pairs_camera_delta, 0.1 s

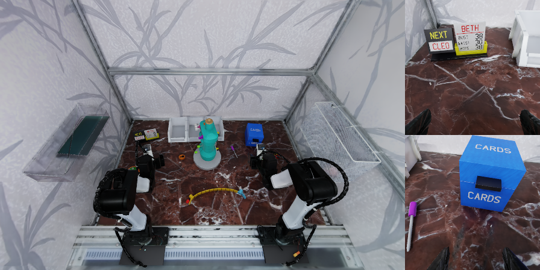R 317 120 973, -2 -42 91, 100 -8 -1, 54. L -291 119 941, -19 -44 88, 98 -14 14, 89. Camera 887, 1 -63 -77

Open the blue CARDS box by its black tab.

R: position x=+4 y=-34 z=-2 rotation rx=+7.8 ry=+1.1 rz=+4.7 grip=-1
